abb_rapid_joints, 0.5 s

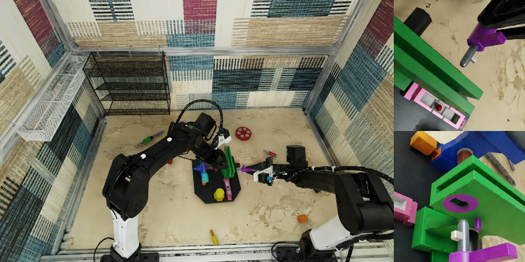R joints 2 87 32 9 -61 -91, 301 -150 103, 31 88 -35, 71 3 70, 17. L joints -38 108 92 -52 32 0, 293 -32 158, -8 -61 -79, -67 -56 50, 33. Camera -147 70 872, 65 -2 -76, -4 -100 -1
T_ROB_R: MoveAbsJ [2.3,87.2,32.0,9.3,-61.1,-91.5], vmax, fine, tool0;
T_ROB_R: g_MoveTo 16.5;
T_ROB_L: MoveAbsJ [-37.5,108.0,92.2,-52.1,32.1,0.0], vmax, fine, tool0;
T_ROB_L: g_MoveTo 33.3;

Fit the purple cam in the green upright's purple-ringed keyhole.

T_ROB_R: MoveAbsJ [4.6,86.8,32.6,9.0,-58.8,-91.0], vmax, fine, tool0;
T_ROB_R: g_MoveTo 1.7;
T_ROB_L: g_MoveTo 33.7;
